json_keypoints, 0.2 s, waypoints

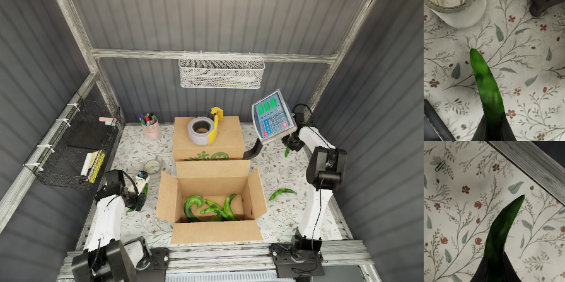R 498 -414 86, 32 -25 -92, -75 -65 -8, 13. L 218 339 86, 36 -14 -92, -38 -92 -1, 13. Camera -120 69 897, 63 -5 -77, -4 -100 3
{"right": {"points": [460.3, -383.8, 196.0, 510.7, -402.8, 87.5, 485.6, -424.6, 84.8]}, "left": {"points": [175.0, 356.6, 196.4, 211.9, 324.1, 85.7, 224.5, 354.8, 85.9]}}

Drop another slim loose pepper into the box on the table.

{"right": {"points": [459.5, -384.4, 194.3, 504.6, -408.3, 85.2, 489.4, -421.3, 83.6]}, "left": {"points": [175.3, 356.2, 197.3, 215.5, 329.0, 87.1, 223.2, 347.5, 87.2]}}
